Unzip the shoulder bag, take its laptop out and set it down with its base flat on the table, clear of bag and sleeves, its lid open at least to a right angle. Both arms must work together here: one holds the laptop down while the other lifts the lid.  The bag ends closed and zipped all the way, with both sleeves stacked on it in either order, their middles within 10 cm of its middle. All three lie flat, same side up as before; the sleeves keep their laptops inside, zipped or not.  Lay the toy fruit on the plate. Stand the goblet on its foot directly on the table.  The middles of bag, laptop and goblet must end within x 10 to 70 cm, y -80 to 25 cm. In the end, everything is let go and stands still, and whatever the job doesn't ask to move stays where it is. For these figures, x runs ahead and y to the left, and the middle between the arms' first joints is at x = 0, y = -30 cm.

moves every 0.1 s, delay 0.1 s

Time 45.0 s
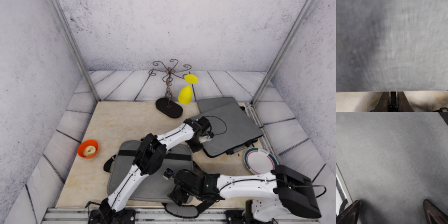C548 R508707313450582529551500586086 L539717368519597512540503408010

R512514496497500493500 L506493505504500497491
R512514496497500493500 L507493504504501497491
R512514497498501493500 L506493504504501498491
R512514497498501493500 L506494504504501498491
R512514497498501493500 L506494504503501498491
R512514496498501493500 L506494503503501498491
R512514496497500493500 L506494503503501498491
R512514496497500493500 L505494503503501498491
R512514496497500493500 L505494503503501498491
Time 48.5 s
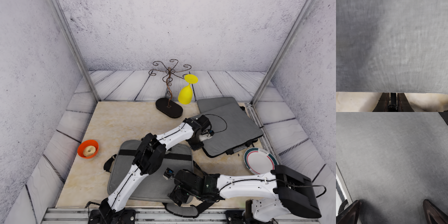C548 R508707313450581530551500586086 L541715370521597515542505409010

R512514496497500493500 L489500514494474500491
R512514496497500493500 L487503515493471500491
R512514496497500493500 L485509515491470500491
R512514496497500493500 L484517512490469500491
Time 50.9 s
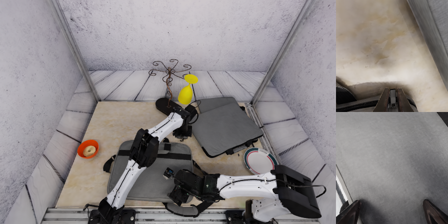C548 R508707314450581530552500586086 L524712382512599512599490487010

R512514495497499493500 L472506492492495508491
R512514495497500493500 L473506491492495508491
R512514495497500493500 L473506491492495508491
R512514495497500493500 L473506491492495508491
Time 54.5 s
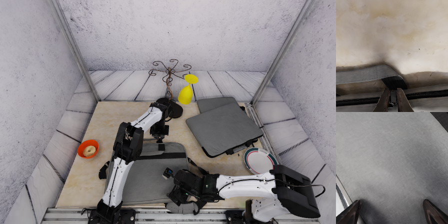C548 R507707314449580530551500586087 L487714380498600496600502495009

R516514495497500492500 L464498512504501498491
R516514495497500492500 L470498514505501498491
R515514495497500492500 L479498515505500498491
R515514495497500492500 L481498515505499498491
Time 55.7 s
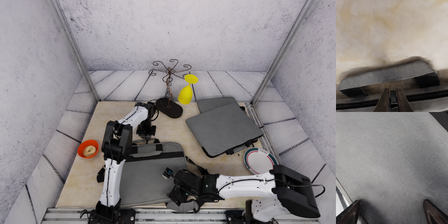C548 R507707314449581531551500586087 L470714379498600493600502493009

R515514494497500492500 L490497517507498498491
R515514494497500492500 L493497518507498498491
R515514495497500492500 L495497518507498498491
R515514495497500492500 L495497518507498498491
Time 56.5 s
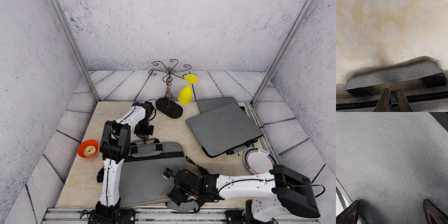C548 R507707314449581531552500586087 L467714380498600493600502494009

R515514494497500492500 L502497514506500499491
R515514494497499492500 L503497514506500499491
R515513494496499492500 L503497513506500499491
R515514494496499492500 L503497513506500499491
R515514494496499492500 L503497512506500499491
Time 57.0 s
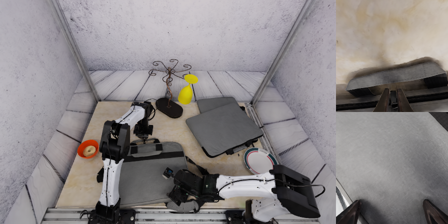C548 R507707314449581531552500586087 L467714380498600493600501495009

R515513494496499492500 L503497511505500499491
R514513494496499492500 L503497510505500499491
R514513493496499492500 L502497508504500499491
R514513493496499492500 L502498507503500499491
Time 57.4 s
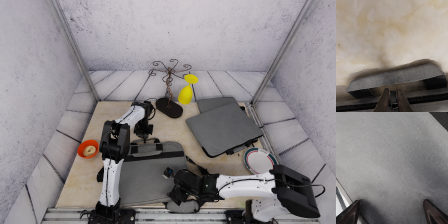C548 R507707314450581531552500585087 L467714381499600495600501495009

R514513493496499492500 L502498506
R514513493496499492500 L501498505
R514513492496499492500 L501499504
R514513492496499492500 L501499503
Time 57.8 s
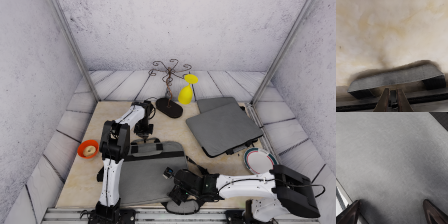C548 R507707314450581531553500585087 L467713382499600496600501495009

R513513492496498492500 L501500502
R513513492496498492500 L500500502
R513513492496498492500
R513513492496498492500
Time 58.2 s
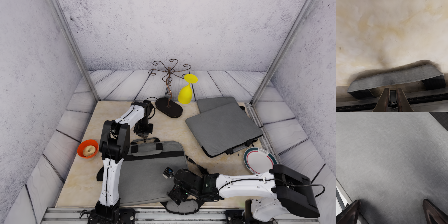C548 R507707315450581532553499585087 L468713383499600497600500495009

R513513492496498492500
R513513492496498492500
R513513492496498492500
R513513491496498493500
R513513491496498492500
R513513491496498492500
R513513491496498492500
R513513491496498493500
R513513491496498492500
R513514491496498492500
R513513491496498492500
R513513491496497492500
R513513491496497493500
R513513491496497493500
R513513491496497492500
R513513491496497492500
R513513491496497492500
R513513491496497492500
R513514491496497492500
R513513491496497492500 L499500499
R513513491496497492500 L499500498
R513513491496497492500 L499500498
R513513490496497492500 L498500498
R513513490496497493500 L498500498
R513513491496497492500 L498500498
R513513491496497493500 L498500498
R513513490496497493500 L498500498
R513514490496497492500 L498500498
R513513490496497493500 L498500498
R513513490496497493500 L498500497
R513513490496497493500 L498500497
R513514490496497492500 L498500497
R513513491496497493500 L498500497
R513513490496497493500 L498500497
R513513490496497493500 L498500497
R513513491496497493500 L498500497
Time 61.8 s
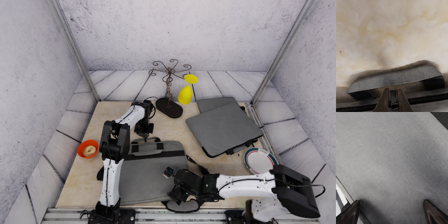C548 R508707315450581532554499584087 L468713384500600499600499495009

R512513491496497493500 L498501497
R513513490496497493500 L498501497
R513513491496497493500 L498501497
R513513491496497493500 L498501497
R512513490496497493500 L498500497
R513513490496497493500 L498501497
R513513491496497493500 L498501497
R513513491496497493500 L498501497
R512513490496497493500 L498501494499492501491
R512513490496497493500 L498502491499484501491
R512513491496497493500 L498502491499485501491
R512513491496497493500 L499504491498489501492
R509499493496497493500 L499506492498493501491
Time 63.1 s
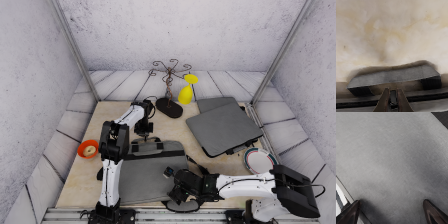C548 R508707315450581532554499584087 L468712384500600500600500503009

R505485495496497493500 L499508492497496501492
R502477497496497493500 L499508492497497501492
R491472510498498496500 L500507491497498501492
R476466523 L500507491497498501492
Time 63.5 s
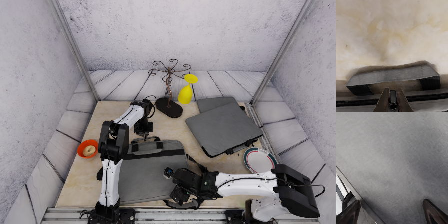C548 R512707312461588526551497586087 L468712384500600501600500507009

R466463531502499507500 L501505490496499501492
R460461539504499510492 L501503490496500501492
R457463542504499511492 L501502491496501501492
R454464545505498511495 L501502491496501501492
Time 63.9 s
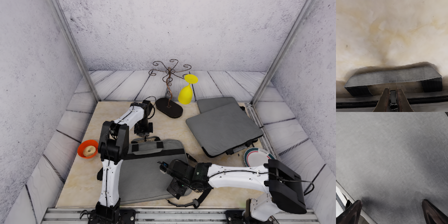C548 R507705320466591523552498585079 L467713384500600502600500509009

R460466537506498512500 L501502491496501501492
R461465537506498512492 L501502491496501501492
R459464539506498512492 L501502493497501500492
R453462548506499513500 L501502493497501500492
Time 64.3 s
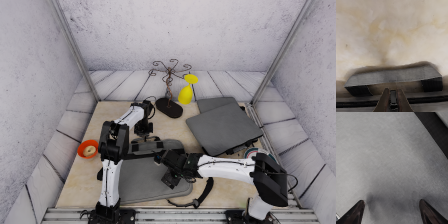C548 R501704328466591522552498586074 L468713384500600501600500509009

R461464540507499513500 L500502494
R464466537507492515500 L500501494
R463468536508485517500 L500501495
R457468541508479520494 L500501495
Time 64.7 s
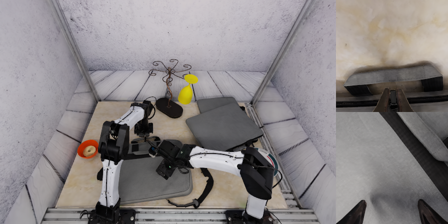C548 R495703337464591521550500587072 L468713384500600501600500509009

R455467545510476523494 L500501495
R454464542511475525494 L500501496
R455461537512476525500 L500501496
R456460532512478524500 L500500497
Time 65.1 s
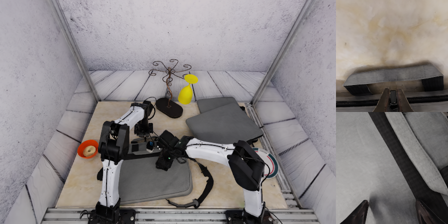C548 R490706346454588511533506594064 L468713383499600500600501509009

R463459526511484521500 L501500497
R466460524511486520500 L501500498
R469460524511488519500 L501500498
R470461526511489518500
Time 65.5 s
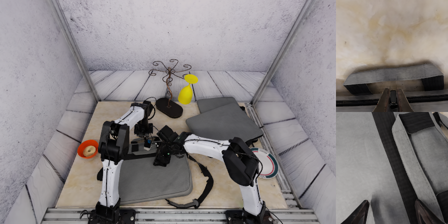C548 R485705349445584503518508598064 L467713383499600500600501509009

R472462527511490518500
R473462528511491517500
R474462531512493517500
R475462533513494516500
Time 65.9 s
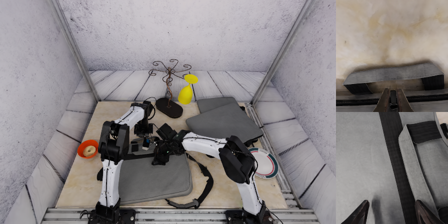C548 R482706349441581496508511599063 L467713383499600499600501508009

R477462533513496516500
R480462533514499515500
R481462533514500514500
R482462533514501514500
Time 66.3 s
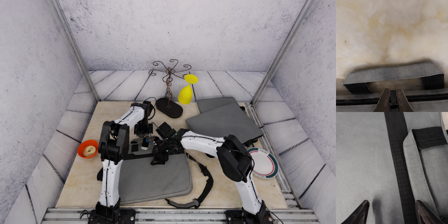C548 R480706349439579491503513599063 L467713383499600499600501508009

R482462533514502514500
R482462533514502513500
R482464532514502513500
R484468529513502511500
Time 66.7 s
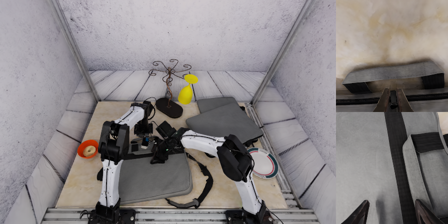C548 R479703351437577492501512599063 L467713383499600499600501508009

R488477524512503509500
R493489505505500505500
R495497491
R496500485498497500500
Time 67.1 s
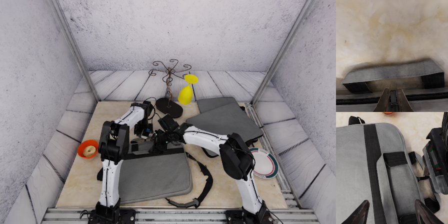C548 R477696362430572506507499600063 L467713382499600499600501508009

R498501485497497499500
R500501487497498499500
R502500492
R503500495
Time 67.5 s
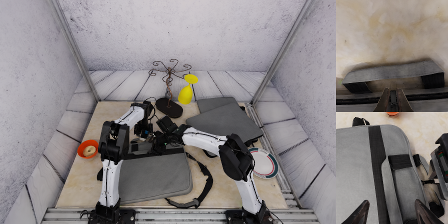C548 R476696360430572504504499600063 L467713382499600499600501508009

R502499497
R502500498
R501500498
hold
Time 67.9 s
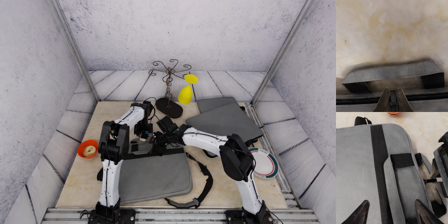C548 R476696359431572503504500600063 L467713382499600499600501508009

hold
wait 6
R503507505500500502500 L500502501
R506513507500499503500 L500504501
R506515509501498503500 L500506501
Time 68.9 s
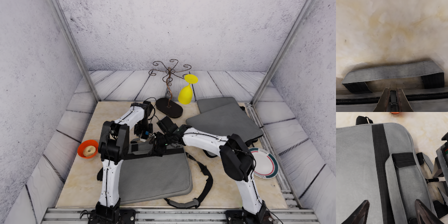C548 R477697358431572501503501600063 L467713382499600499600501508009

R502513510502499504500 L500508501
R498511510503498504500 L500509501
R496514507503498503500 L500510501
R496513506502498502500 L500509502
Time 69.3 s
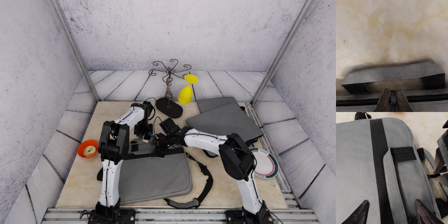C548 R478700359429570501503502600063 L467714382499600499600501508009

R496516506 L500508502
R496519505 L500507502
R496523505 L500507502
R497527504 L500507502
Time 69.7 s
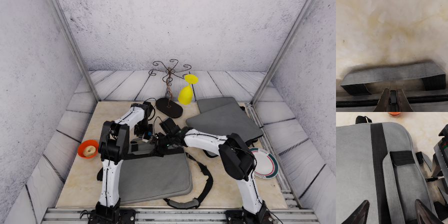C548 R477699359427568501503501600063 L467714382499600499600501508009

R498526503 L500506502
R499523502 L500505502
R499519503500499499460 L500504502
R498518503501499499460 L500504502
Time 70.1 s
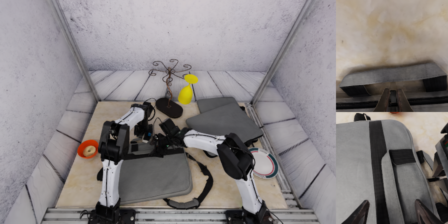C548 R477701359427568501503501600054 L467715382499600499600501508009

R499519503500499498464 L500504501
R499519502500499498486 L500503501
R500517502500499498493 L500503500
R500512501 L500502500
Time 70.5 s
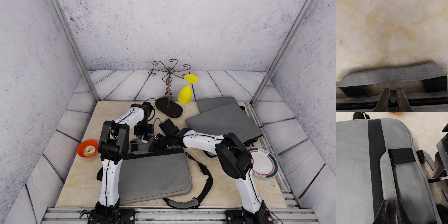C548 R476703360427568501502500600009 L467715382499600499600501508009

R502512502
R502511502500501497500
R503511502499502497500
R503511501499502496500
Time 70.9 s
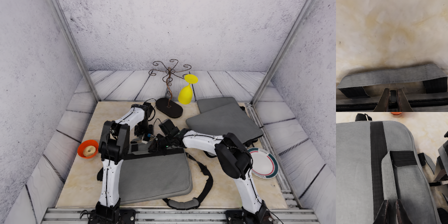C548 R475703360425567500500500600009 L467716382499600499600501508009

R504511502499502496500
R504510501499502496500
R504510502499502496500
R504510501499502496500
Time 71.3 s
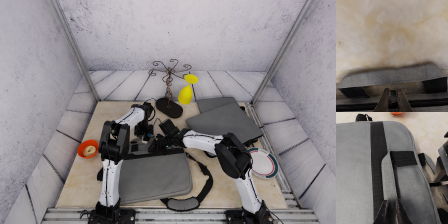C548 R475703360425566500500500600009 L467716382499600499600501508009

R504510501499502496500
R504510501499502496500
R504510501499502496500
R504510501499502496500
R504510501499502497500
R504510502499502497500
R504510501499502496500
R504510501499502496500
R504510500499502497500
R504510501499502497500 L500500500500500500514
R504510501499502497500 L500500500500500500505
R504510501499502497500 L500501499
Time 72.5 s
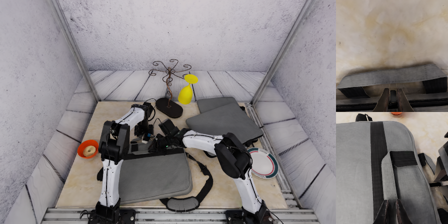C548 R475703360425567500500500600009 L467716383499600499600501508014

R504510500499502496500 L500501496
R504510500499502496500 L500502494
R504510501499502497500 L501500494
R505510501499502497500 L501497497
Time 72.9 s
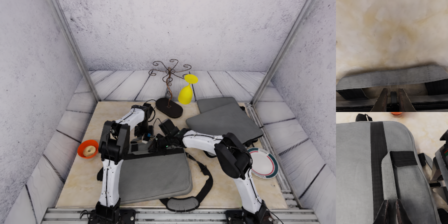C548 R475703360425567500500500600009 L467717381499600498600501508014

R504510501499502496500 L501495499
R504510500499502496500 L501493500501500500486
R504510500499502496500 L501493500501500500486
R505510501499502496500 L500493500501500501490
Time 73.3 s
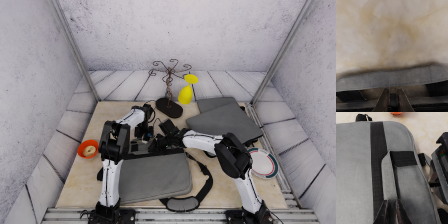C548 R475703360425567500500500600009 L467718381500600498600500508010

R505510501499502496500 L500493500501500501490
R505510501499502497500 L500493500501499501490
R503505500499502497540 L499493500
R501501500499502496540 L499493500
R502501500499502496526 L499494500
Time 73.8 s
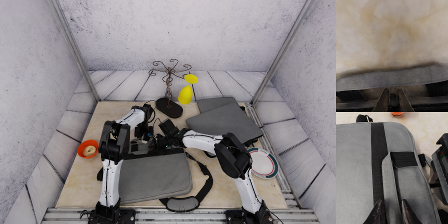C548 R476705360426567500500500600037 L467718381500600498600501509010

R501494500500500497500 L499494500
R502494500501498497500 L499496500
R502496500501497497500 L500496500
R503499500501496496500 L500497500
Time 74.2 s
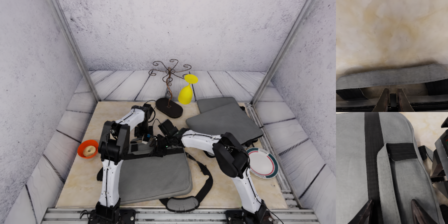C548 R476707361429570500501501600052 L467717381499600498600501509010

R504501500501496495500 L500498501
R505503499501496495500
R505503498500497496500
R505503497500498497500
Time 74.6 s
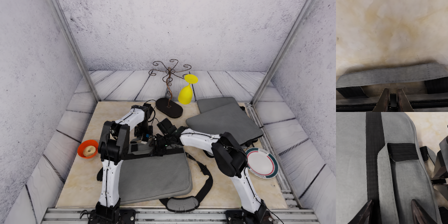C548 R476707361431572498497500600052 L467717381499600499600501509010

R505503496500498497460
R505502496500499497460
R505503498500500497477
R505502498498502497492
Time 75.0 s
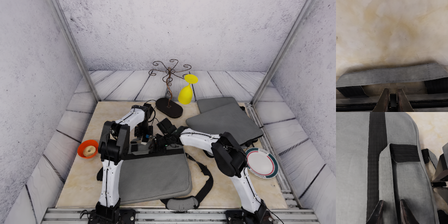C548 R476706361430572497493498600020 L467717381499600498600501509010

R505502499498502497492
R505502499498502497493
R505502499498502497490
R504502499498502497490
R504502499499502497490
